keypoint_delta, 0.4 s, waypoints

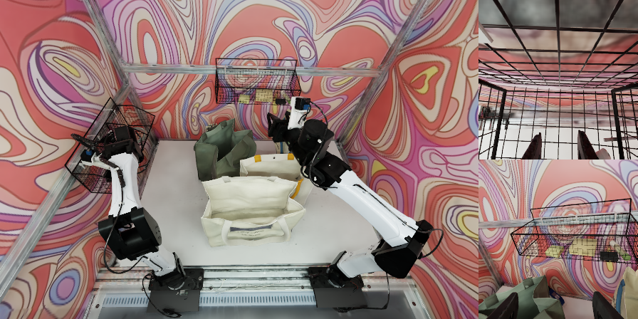R 136 412 519, -32 -1 95, 93 17 31, 67. L -466 612 409, -73 68 1, 0 -1 100, 30. Camera 886, 1 78 63, 100 -1 0

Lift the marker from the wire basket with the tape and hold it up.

R500500500496499499504501501 L501501498503503493503502502
